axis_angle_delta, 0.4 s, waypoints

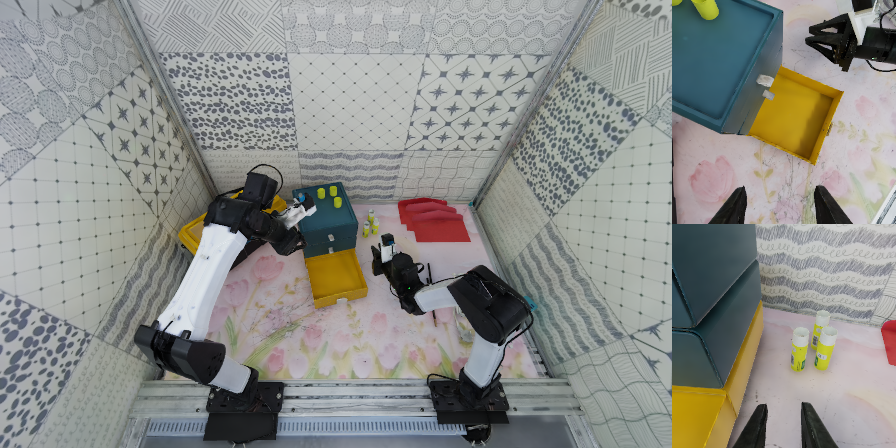R 421 -85 119, 92 31 -25, 32 -95 0, 20. L 319 159 314, 34 -45 -82, -79 -61 1, 42. Camera -110 63 901, 63 -1 -77, -1 -100 0

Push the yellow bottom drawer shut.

right position: -13.6 5.8 1.4; rotation: 0.09 -0.05 -0.99 6.0; gripper: 2.0
left position: 0.0 0.0 0.0; rotation: -0.75 -0.59 -0.30 0.1; gripper: 4.2
